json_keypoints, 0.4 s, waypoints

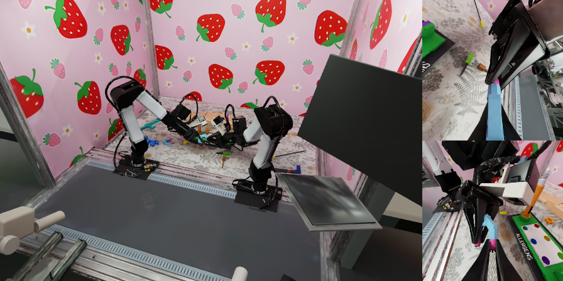R 173 -16 113, 13 94 -31, 99 -15 -5, 12. L 149 21 91, -16 -88 -44, -72 -20 66, 12. Camera -871 -350 872, 78 25 -58, 30 -95 0
{"right": {"points": [157.4, -128.9, 150.7, 157.3, -13.5, 114.1, 188.7, -18.4, 112.6]}, "left": {"points": [167.8, 127.5, 143.7, 137.1, 18.2, 101.6, 160.4, 24.7, 80.1]}}

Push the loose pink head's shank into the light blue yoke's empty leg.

{"right": {"points": [156.8, -130.1, 148.3, 151.2, -13.9, 112.0, 193.6, -20.4, 109.9]}, "left": {"points": [168.7, 127.4, 144.4, 141.9, 19.3, 98.7, 156.3, 23.2, 85.3]}}
